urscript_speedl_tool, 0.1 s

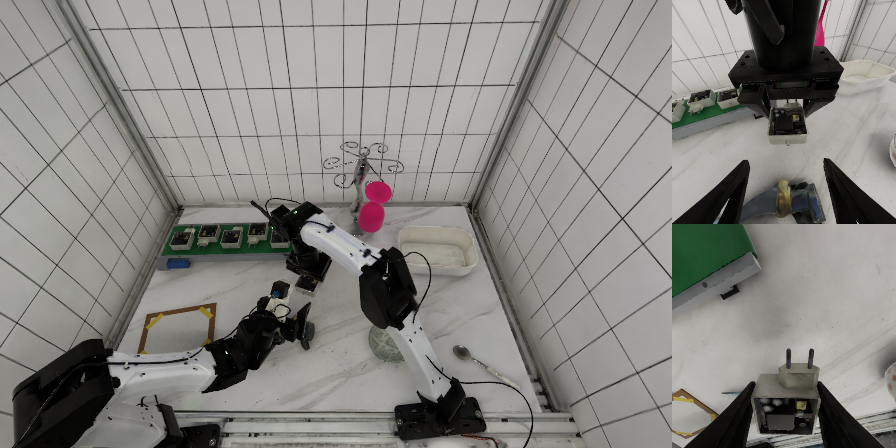R -82 741 482, 4 100 7, 92 -1 -39, 59. L -123 724 391, 36 36 86, 92 1 -39, 76. Camera 860, -2 74 67, 100 2 0

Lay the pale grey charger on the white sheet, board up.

speedl(in_tool([0.000, 0.000, 0.000, 0.00, 0.00, 0.00]), a=5) # right
rq_move(133) # right
speedl(in_tool([-0.003, 0.008, 0.071, 0.00, 0.00, 0.00]), a=5) # left
rq_move(44) # left
